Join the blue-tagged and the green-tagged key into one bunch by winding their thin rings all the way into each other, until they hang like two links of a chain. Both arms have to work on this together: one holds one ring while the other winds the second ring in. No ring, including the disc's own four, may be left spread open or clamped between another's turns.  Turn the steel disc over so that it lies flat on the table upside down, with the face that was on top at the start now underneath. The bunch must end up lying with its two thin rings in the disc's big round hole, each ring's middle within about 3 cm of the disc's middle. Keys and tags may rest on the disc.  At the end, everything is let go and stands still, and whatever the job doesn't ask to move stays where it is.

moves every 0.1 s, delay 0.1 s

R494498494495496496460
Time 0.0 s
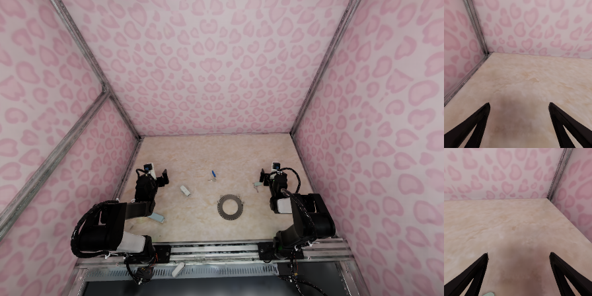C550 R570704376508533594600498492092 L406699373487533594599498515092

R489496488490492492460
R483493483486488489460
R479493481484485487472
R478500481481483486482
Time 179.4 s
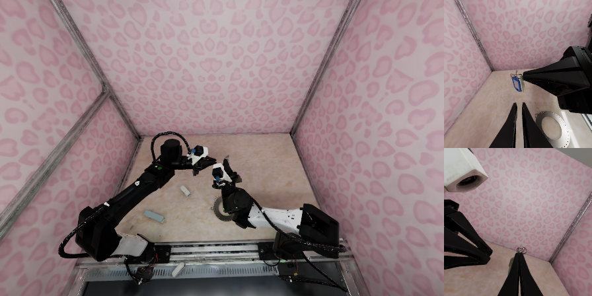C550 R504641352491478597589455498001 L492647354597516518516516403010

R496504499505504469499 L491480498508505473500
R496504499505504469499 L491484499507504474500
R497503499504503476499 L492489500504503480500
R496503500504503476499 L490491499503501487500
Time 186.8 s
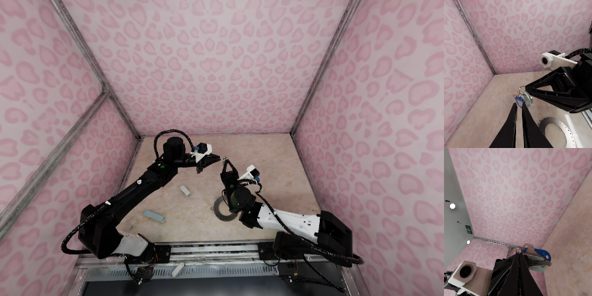C550 R504642352484487598516598515001 L497642355596519521517520403010

hold
hold
L503501501496501500500
L505501502493502500500
L506501502492503499500
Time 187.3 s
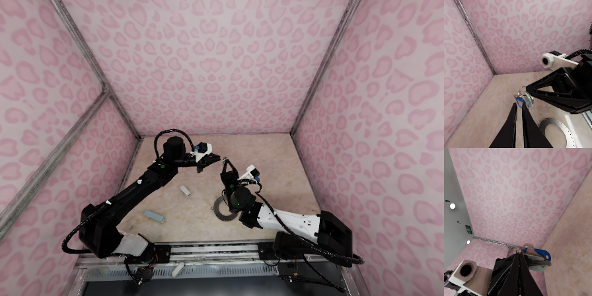C550 R504642352484487598516598515001 L498642356596519521517518403010

L506503499493503500500
L505504496495503500500
L506503496497503500500
L507503495498503500500
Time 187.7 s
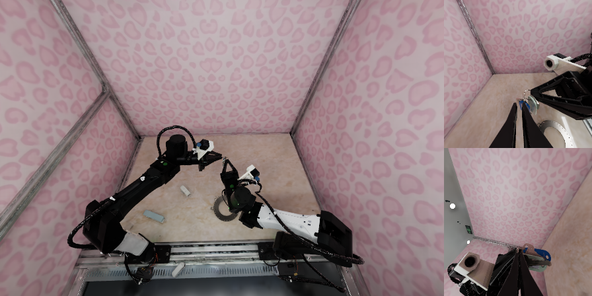C550 R504642352484487598516598515001 L499642357596520519517514402010

L505502496
L503501496
L502500496
L502500496
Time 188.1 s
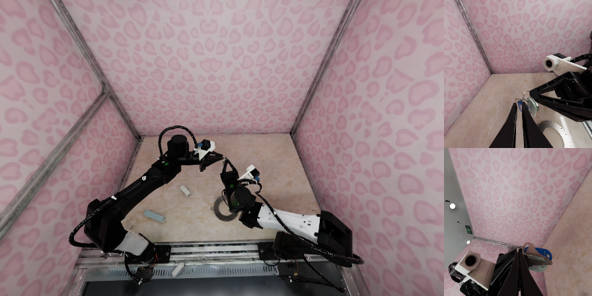C550 R504642352484487598516598515001 L500643357596520519516513402010

L502500496
L502500496
L502500497
L501500497
L501500498
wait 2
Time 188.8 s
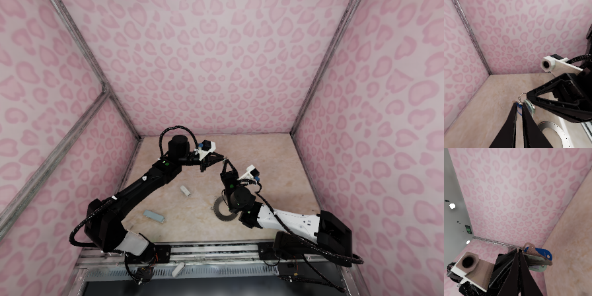C550 R504642352484487598516598515001 L501643356597520516514513402010

L499500501
L499500501
L499500501
L499500502
L499500501
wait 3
L499501501
L500502501
L500501501499499501491
L500501501499500501491
L500501502
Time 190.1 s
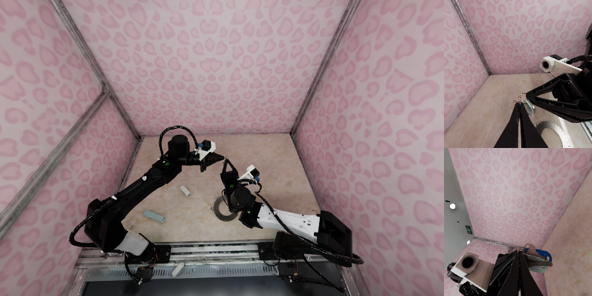C550 R504642352484487598515598515001 L501642356597520516514512402003

L500502502
L501502501
L500502501
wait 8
R501501501493503498500 L500502500500500497498
R502502502486507496500 L500502500501500494498
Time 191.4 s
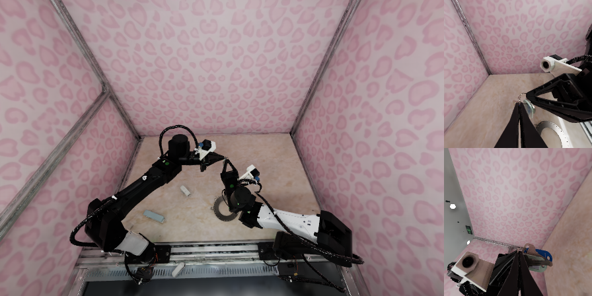C550 R504642352485488598516598514001 L501642356597520516514512402003

R503502502486507497500 L500502499501500491498
R505505500489505498500 L500503497500501490498
R505506499492503499500 L500503496499501490498
R506503500494502501500 L500500495500502489498
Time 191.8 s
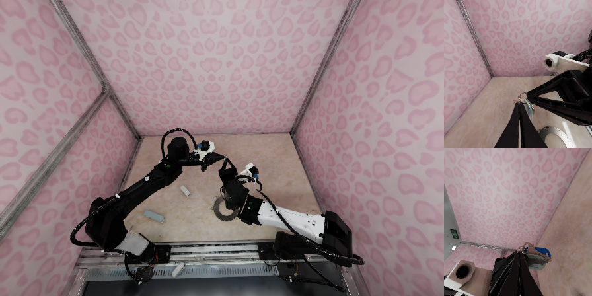C550 R504643353490500599522597502001 L501644357597513519517512402003

R506500500495502502500 L500496495501502487498
R506500499496502503500 L500494495501503487498
R506500499497502507500 L500493494502503488498
R505499499498502511500 L500492494502503489498
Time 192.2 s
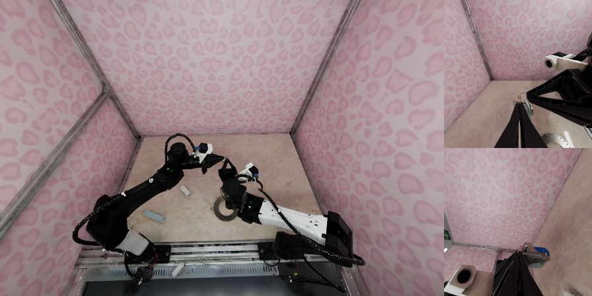C550 R504644354491505599523597497001 L502645358598504519518510402003

R505500499498501514500 L499491493503503489498
R504500499499501515500 L498490494503502489498
R503500499499501516500 L498490494504502489498
R502501498499500516500 L498490494503502489498
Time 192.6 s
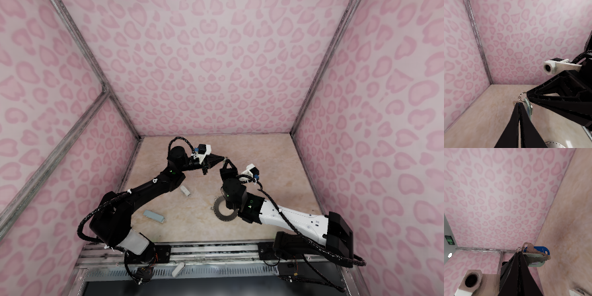C550 R505644354491506599514599496001 L502646358598496518518508402003

R502502498499500516500 L498490494503502490498
R501503498499499516500 L497491494503501490498
R501504498499499512500 L497491494503501492498
R501504499499499509500 L497492493503501494498
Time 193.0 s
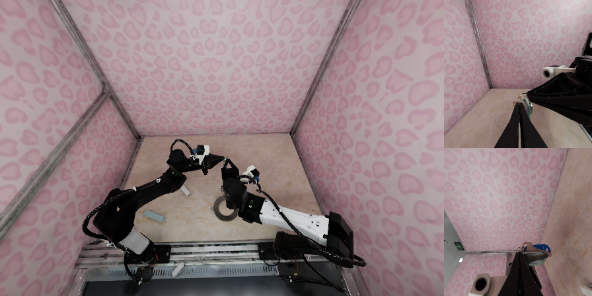C550 R505643354491505599501600495001 L502645358598489517518508402003

R501505499499499506500 L498493494502501496498
R501505499499499504500 L498493494502501497498
R500505498 L498494494502501497498
R500506498 L498494494502501497498
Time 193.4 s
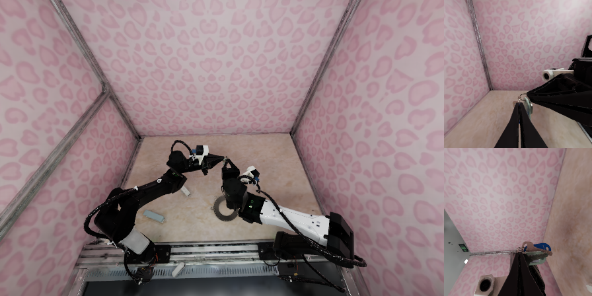C550 R505643353490505599497600495001 L502645358598487518519508402003

R501506499 L498495495502501498498
R502506500 L499494496
R502505500 L499494497
R501505500 L500494497
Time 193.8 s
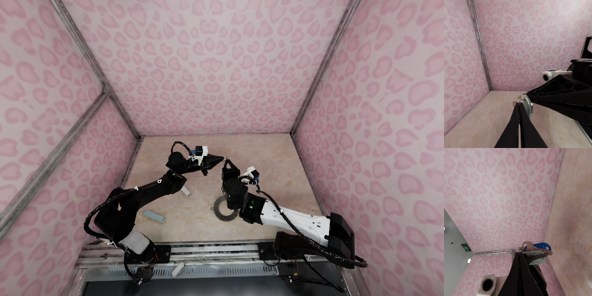C550 R505643353489505599494600495001 L501645357598487518519507402003

R501505500 L500494497
R501504500 L500494497
R501504500 L500494497
R501504500 L500495498
R501504500 L500495498
R501504500 L499495498
R500504500 L499495498
R500504500 L500495498
R500503500 L500495498
R501503500 L500495498
R500503500 L500495498
R500502500 L500495498
R500502500 L500495498
R500502501 L500495498
R500502501 L500496498
L500496498
L500496498
L500496498
L500496499
L500497499
L500497499
